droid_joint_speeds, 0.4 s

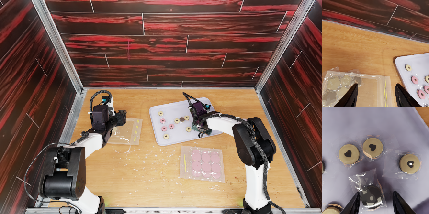R joints 23 118 76 -26 20 40, 434 -170 21, 44 -18 -88, -34 -94 2, 46. L joints -2 90 45 17 10 -15, 444 258 139, 85 -21 -48, -6 -95 31, 53. Camera -126 52 899, 63 0 -78, 0 -100 0

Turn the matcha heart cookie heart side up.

[0.00, 0.01, 0.01, -0.01, 0.00, 0.01, 0.54, 0.00, 0.00, 0.00, 0.00, 0.00, 0.00, 0.40]
